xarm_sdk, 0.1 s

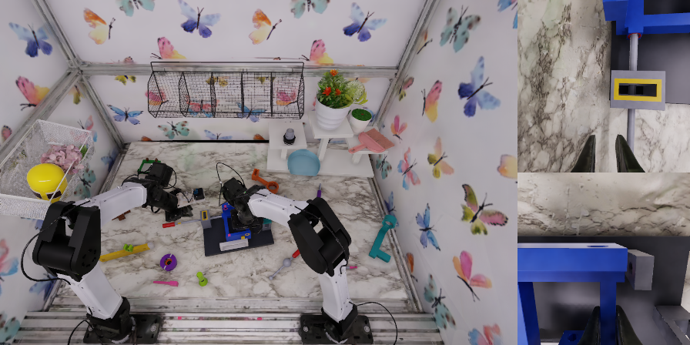R 323 -38 53, 25 6 -97, 20 -98 -1, 12. L 352 169 76, 21 -42 -88, -96 -24 -11, 21. Camera -125 -75 881, 63 -1 -77, 0 -100 1
right.set_servo_cartesian([322.8, -37.8, 52.5, -179.5, -15.0, 11.6])
right.set_gripper_position(107)
left.set_servo_cartesian([352.4, 169.1, 76.4, -172.6, -27.2, -79.5])
left.set_gripper_position(189)

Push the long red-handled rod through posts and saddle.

right.set_servo_cartesian([322.6, -37.6, 52.5, -179.5, -14.9, 11.6])
right.set_gripper_position(0)
left.set_servo_cartesian([341.5, 165.1, 71.4, -176.0, -27.6, -78.6])
left.set_gripper_position(183)
